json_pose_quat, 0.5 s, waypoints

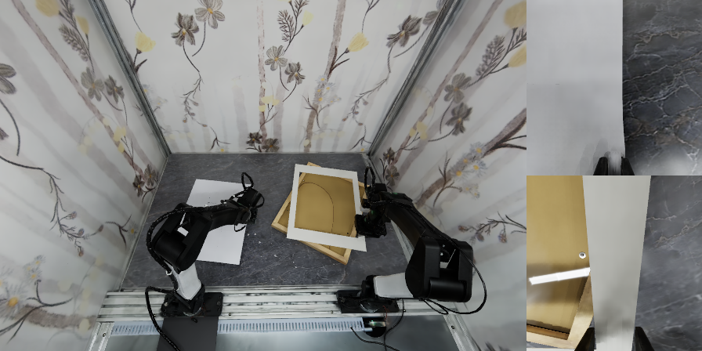R 219 -333 84, 0 -1 -100, -21 -98 1, 24. L 336 131 29, 44 -4 -90, -14 -99 -2, 8. Camera -137 74 880, 64 -2 -77, -2 -100 1
{"right": {"position": [0.219, -0.333, 0.084], "rotation": [0.004, 0.995, -0.103, 0.002], "gripper": 0.024}, "left": {"position": [0.336, 0.131, 0.029], "rotation": [0.006, 0.972, -0.068, 0.227], "gripper": 0.008}}

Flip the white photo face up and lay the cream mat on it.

{"right": {"position": [0.219, -0.332, 0.084], "rotation": [0.004, 0.995, -0.102, 0.003], "gripper": 0.020}, "left": {"position": [0.346, 0.126, 0.062], "rotation": [0.016, 0.965, -0.066, 0.254], "gripper": 0.000}}
